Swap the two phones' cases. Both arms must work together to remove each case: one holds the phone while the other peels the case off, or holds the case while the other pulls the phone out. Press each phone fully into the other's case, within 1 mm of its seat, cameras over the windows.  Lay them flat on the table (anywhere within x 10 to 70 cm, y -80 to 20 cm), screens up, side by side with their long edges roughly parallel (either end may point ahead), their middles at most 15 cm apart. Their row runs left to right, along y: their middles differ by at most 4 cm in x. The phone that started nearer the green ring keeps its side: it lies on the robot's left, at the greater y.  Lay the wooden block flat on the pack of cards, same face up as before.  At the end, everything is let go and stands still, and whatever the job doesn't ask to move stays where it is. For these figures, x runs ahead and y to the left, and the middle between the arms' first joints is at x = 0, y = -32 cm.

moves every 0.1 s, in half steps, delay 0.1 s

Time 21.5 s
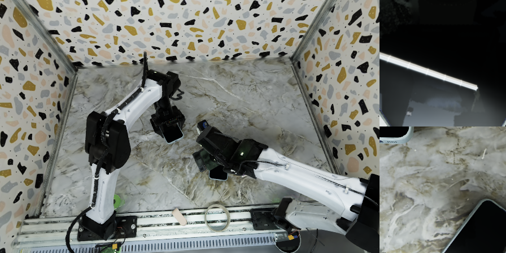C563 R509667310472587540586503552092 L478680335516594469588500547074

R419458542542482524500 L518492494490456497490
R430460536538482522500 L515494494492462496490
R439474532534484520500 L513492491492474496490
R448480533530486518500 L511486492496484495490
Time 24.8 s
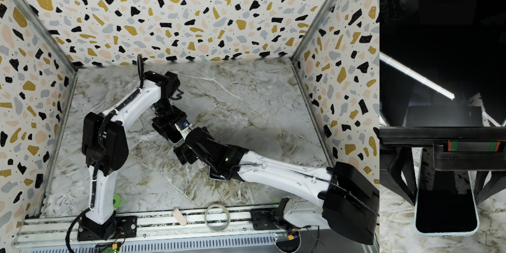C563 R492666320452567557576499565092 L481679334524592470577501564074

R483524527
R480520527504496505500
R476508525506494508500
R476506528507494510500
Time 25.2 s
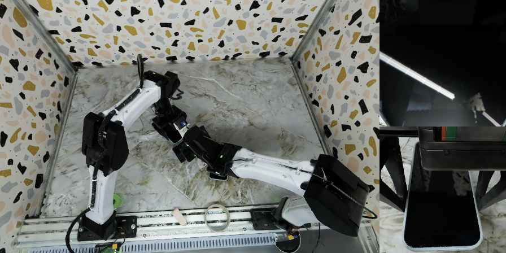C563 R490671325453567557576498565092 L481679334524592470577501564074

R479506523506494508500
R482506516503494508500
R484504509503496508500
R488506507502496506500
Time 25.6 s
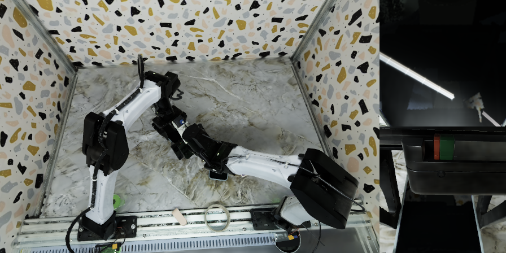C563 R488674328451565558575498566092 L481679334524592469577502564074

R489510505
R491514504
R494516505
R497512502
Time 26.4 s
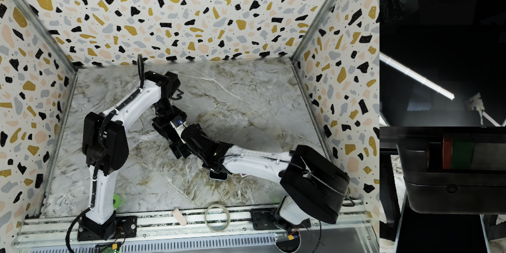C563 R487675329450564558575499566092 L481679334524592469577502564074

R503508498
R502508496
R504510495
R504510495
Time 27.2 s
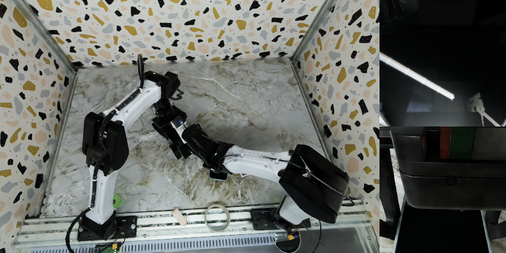C563 R487676329449564558574500567092 L481679334524592469577502564074

R502500499500500500460
R502500499500500500460
R503500500500502500460
R503500500500502500460
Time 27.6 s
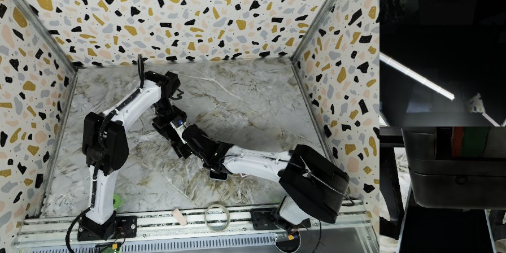C563 R486676329448564557574500567074 L481679334524592470577501564074

R503500500500502500460
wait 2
R503504500510502507490
R503506500522502516490
R503506500530502525490
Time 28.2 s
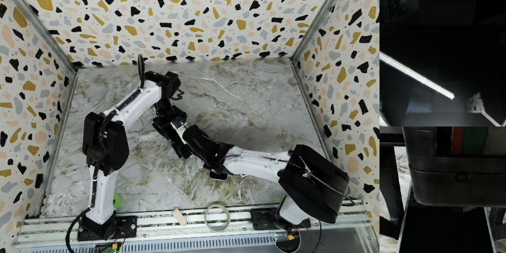C563 R487677328446560559574501567074 L481679334523592470577502564074

R500506503534502527490 L494498499
R498504507537502530490 L493496500
R496504505537502530490 L493496500
R498502504538502532490 L494494499
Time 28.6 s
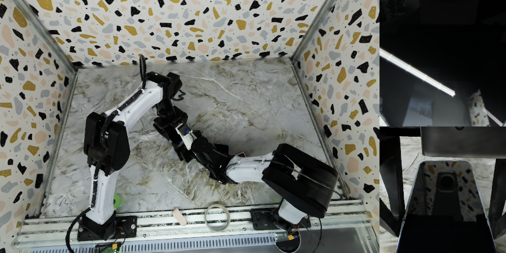C563 R487679328439540568574500567074 L481680334522593470577502564075

R498502504537500530490 L496494498
R502498503527502523490 L499494496
R503496500515502514490 L501494494
R504494499506502505490 L504496495
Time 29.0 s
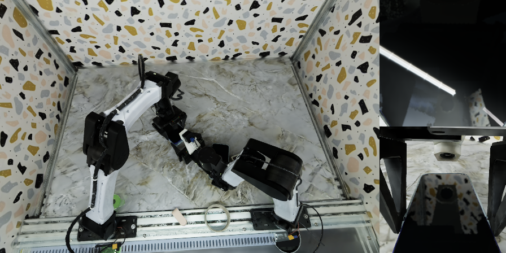C563 R487681329435522572574499567074 L481680335523593470577502564074

R503496500 L501496494
R501496502 L500496497
R501496502 L499498496
R500496500 L499498498
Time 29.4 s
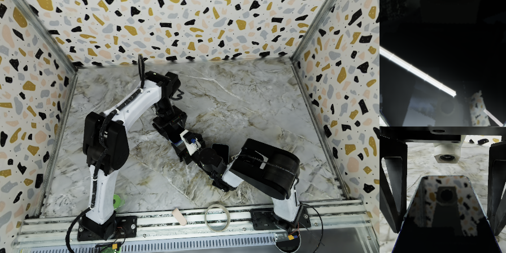C563 R487681328435522573574499567074 L481680335524592470577501564074

R500496500 L499498498
hold
R501496502
R500496503
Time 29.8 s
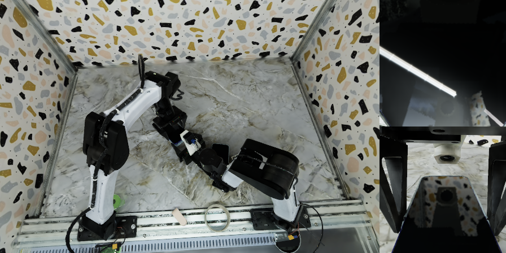C563 R487681328435521573574499567074 L481680334524592469577501564074

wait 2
R500496503501500502515
R500496503501500502515
R500498503501500502514
L505500504
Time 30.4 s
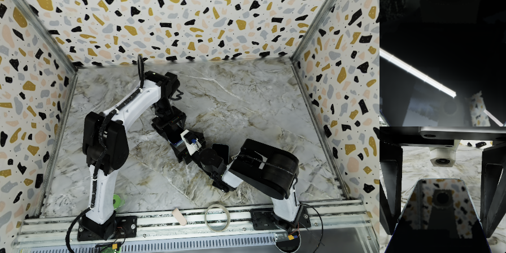C563 R487680329435520574575499566088 L480679334523592468577503564074

R499504498 L505500504
R499504498 L505500504
R499504498 L505500504
L505500504
R497500500489498491500 L505500504
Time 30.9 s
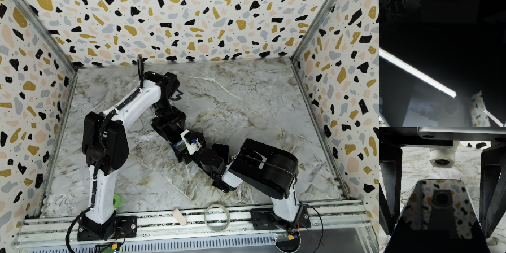C563 R487680329435519574575499566088 L480679334523592468577503564074

R496498498481498484500 L504500505
R494490499472498476500 L504500505
R492480499467498472500
R493486498462498468500
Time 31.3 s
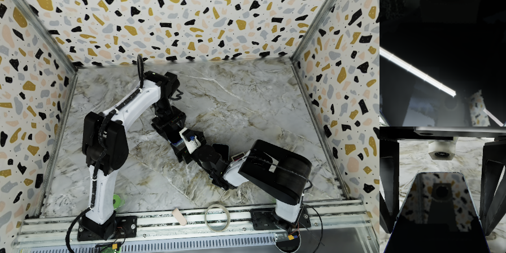C563 R486676330438532571575499566088 L480679334523592469577502564074

R499502491457498462500
R504518485453498455500
R507522480451498454500
R512520479462498466500
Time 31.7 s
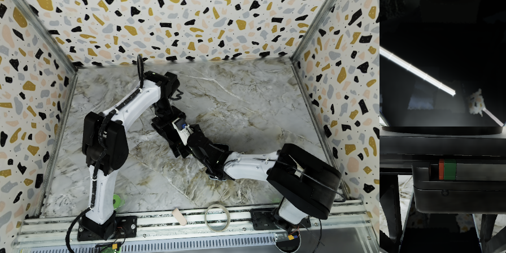C563 R484674331444552565575499566088 L480680335523593470577502564074

R515514479473498477500
R516512481485498486500 L503498498
R507498485490498493500 L503498498
R499482491
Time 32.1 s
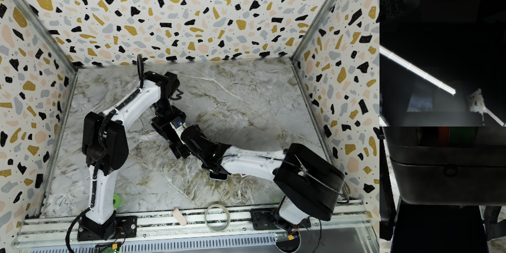C563 R487678329451564559575498566088 L480680335523593470577502564074

R495478494
R493474498
R494478499
R494488499
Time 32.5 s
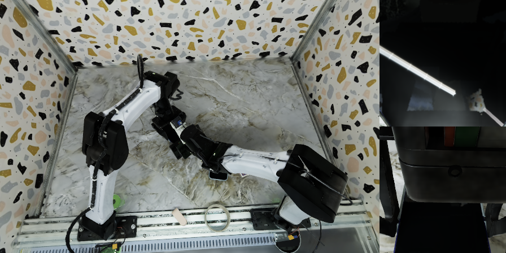C563 R486676329450565557575499566088 L480679335524592469577502564074

hold
hold
hold
hold
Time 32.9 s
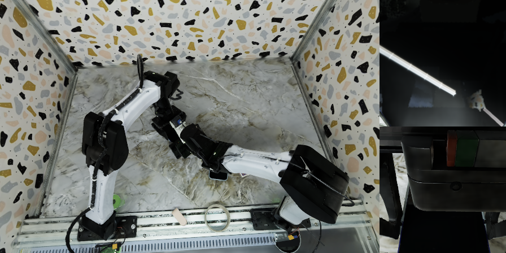C563 R486675329450565557575499566088 L480679335524592470577502564074

R497500500503500500460
R496500498501500502460
R497500500503500500460
R498500501503500500460
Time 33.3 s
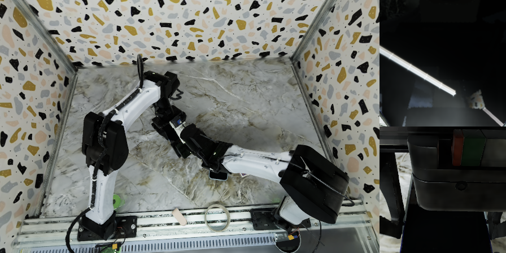C563 R486676328449565557575500567071 L480679335524592470577501564074

R498500501503500500460
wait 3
R500502500506500505490
R500504500511500509490
R501506502517500513490
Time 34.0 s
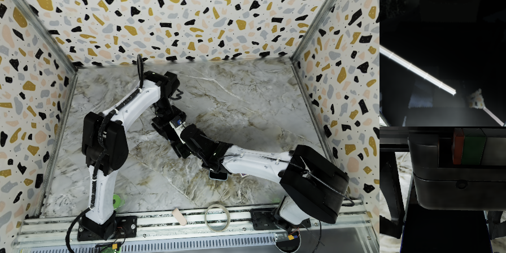C563 R486676328448562558574500567071 L480679334524592469577502564074

R500504503518502514490
R500504503519502516490
R498504504520502517490
R496502505517500513490
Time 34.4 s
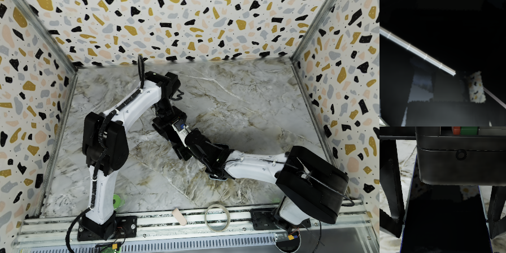C563 R487677328445555562575500566071 L481679334523592469576502564074

R496500505511500509490
R496500505506500505490
R496500505505500504490
R496500505505500504490
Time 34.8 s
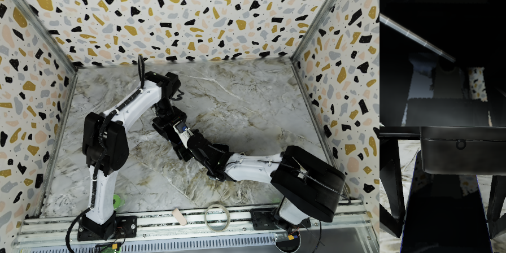C563 R486677328443552564575500566071 L481680334523592470576502565074

R496500505505500504490
R498500504
hold
L503498498
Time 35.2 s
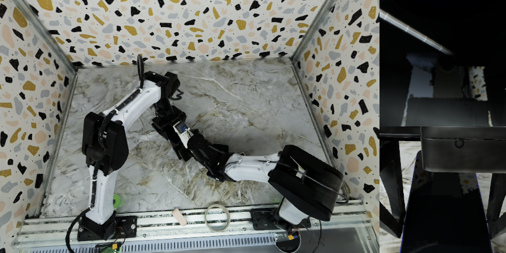C563 R486677328442549565575500566071 L480680335523593470577502564074

hold
R502504499
R502504499
R502504499
R501496502494500495490
R500488500491500491490
R500480500487500489490
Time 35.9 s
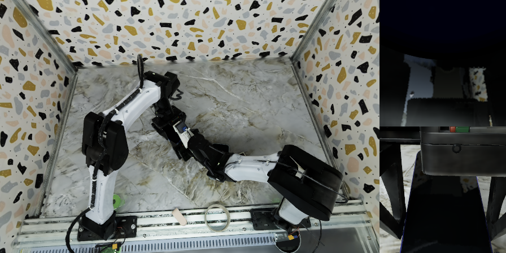C563 R486676329443550565575500566071 L480680335523593470577502564074

R499474498485500486490
R500468497483500487490 L503498498
R500464497482500489490 L503500498
R499468496485500493490 L503502498
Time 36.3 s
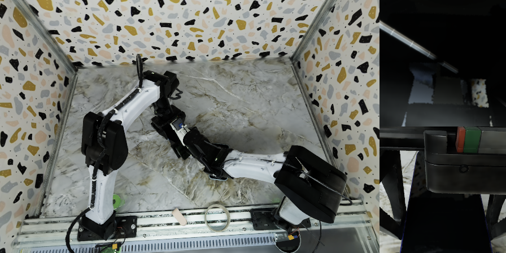C563 R485674329448559562575497566071 L480679335523593470576501564074

R499472496490500497490 L503502498
R500476497 L503502498
R500476497 L502504499
R498476497496498505490
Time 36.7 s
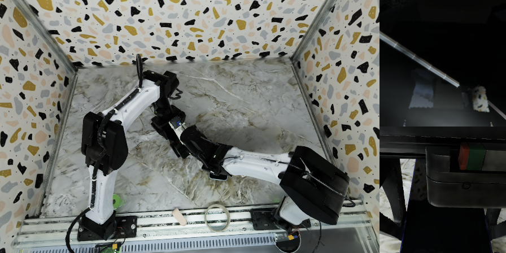C563 R485674329449561561575497566071 L480679335524592470576501564074

R498476497496498505490
R499478498 L500504500
R497480502 L500504503
R495482504 L496506505
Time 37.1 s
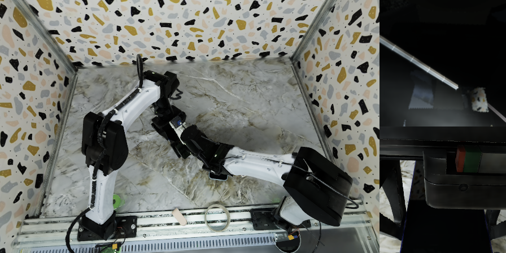C563 R486673328449562559575498567071 L481679334525592469576502564074

R494482505 L495506506
R494484505 L495506506
R494484505 L496506505
R494486505 L496506505
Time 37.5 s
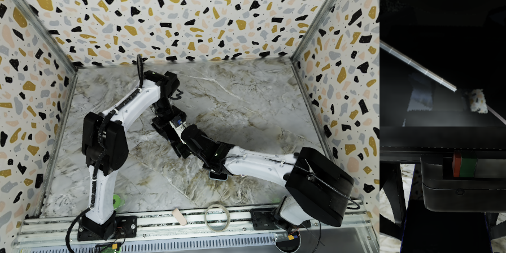C563 R486673328448563558575499567071 L481679334525592469576502565074

R494486505 L496504505
R495486504 L496504505
R497492502 L496504505
R498496501 L496504505
R498496501 L498504504
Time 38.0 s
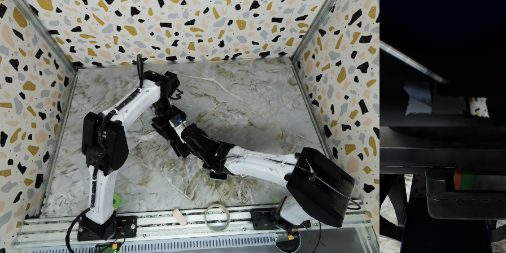C563 R485672328447562559574500567071 L480679334524592469576502565074

R498496501 L498504504
L498504504
hold
hold
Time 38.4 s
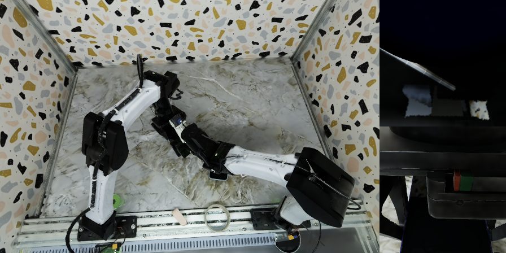C563 R485671328447561559575500567071 L480679334524592470576502564074

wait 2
R509496486
R522494472
R542492452
R556496437 L499500496
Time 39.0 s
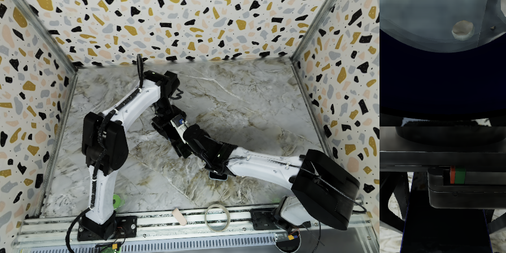C563 R488668326446559560575500567071 L480679335524593471576501564074

R544510448496502495490 L500500493
R550524443493502490490 L499500496
R556536437491502487490
R552536442491502487490
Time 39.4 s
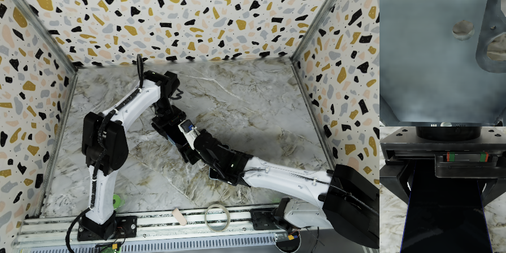C563 R495663317443554562574501567071 L480679335523592470576502564074

R558536440489502485490
R562540435488502484490
R556544444490502483490
R566546442489502481490
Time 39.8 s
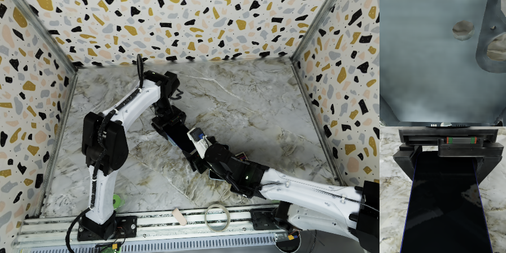C563 R500660310442552563574502567071 L480679334524592469576502564074

R574552441487502479490
R567556449486502478490
R581564475487506475490
R596574499487508472490
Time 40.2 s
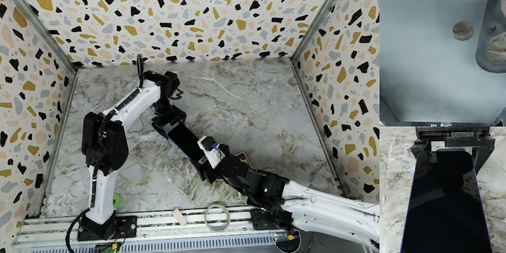C563 R506656304439549562573505568071 L480679335524592470577501564074

R614582506486508471490
R608582523487510472490
R590584531488512474490
R576590536487512475490
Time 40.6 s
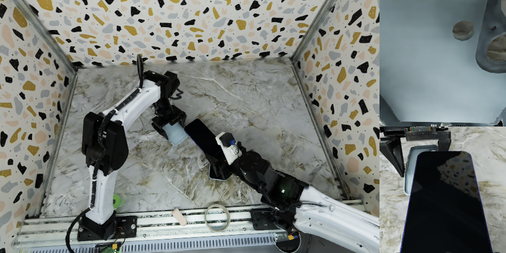C563 R523660311447550569580503559071 L480679335524592470577501564074

R565588544486510478490
R553576553488508484490
R545568559491508487490
R540566558491506491490
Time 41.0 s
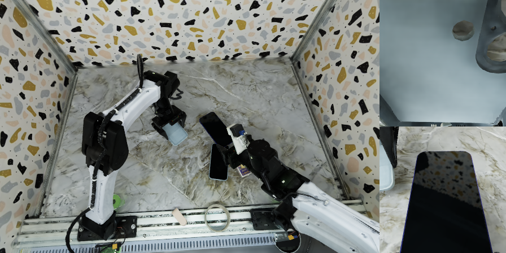C563 R533666323457552573586500551071 L480679335524592470577501564074

R535564558492506493490
R534564560492506493490
R530564562494506495490
R529560563495506496490
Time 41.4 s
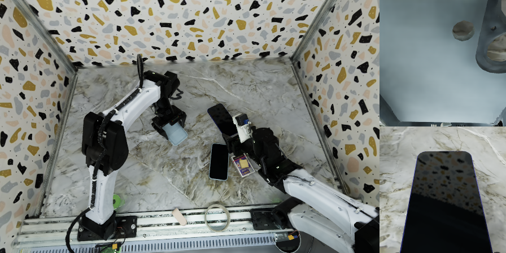C563 R538671333462553576589500545071 L480679335524592470577501564074

R527552567496508498490
R525548571500512500490
R520544572503514500490
R520546562501516502490
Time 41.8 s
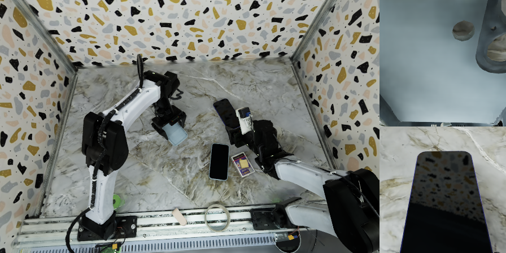C563 R543678344468552579592499538071 L480679334524592470577502564074

R519542546500514500490
R517546530497512500490
R513552518494510499490
R511560509492510499490
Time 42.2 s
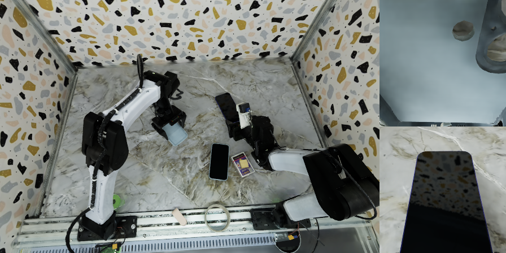C563 R544681351470548583594499534071 L480679334524592470577502564074

R511562502489508498490
R512558499489508498490
R511556495489506498490
R511552492487506499490
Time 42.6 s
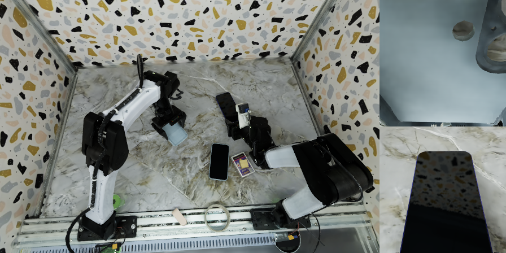C563 R544684353472546584595499532071 L480679334524592470577502564074

R512556489486506498490
R511562487485506496490
R511568485482504496490
R511566482481504494490
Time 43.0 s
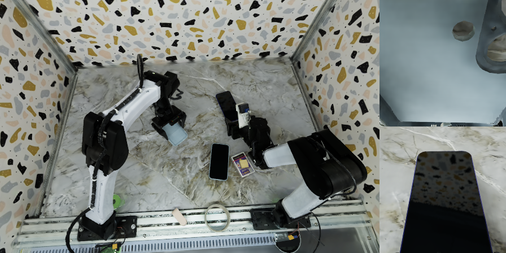C563 R544685354472544585595499531071 L480679334524592470577502564074

R511558482482504496490
R510554480482504496490
R510556480482502496490
R511560477479502495490
